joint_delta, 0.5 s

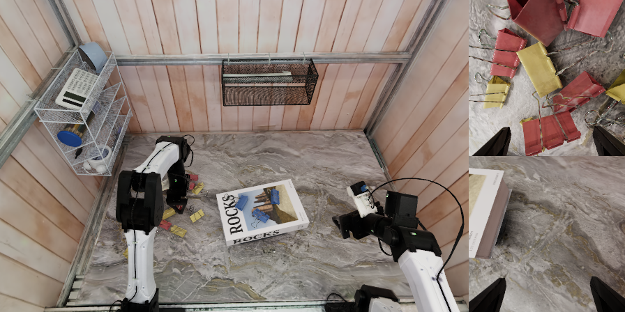R joints -12 47 38 -41 -21 -24, 248 -296 149, 65 23 -72, 33 -94 -1, 88. L joints -8 129 106 -83 3 -99, 365 244 47, -27 -1 -96, 96 3 -27, 82. Camera -118 60 886, 64 -1 -77, -3 -100 -1

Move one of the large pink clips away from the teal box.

L500502497501501499496
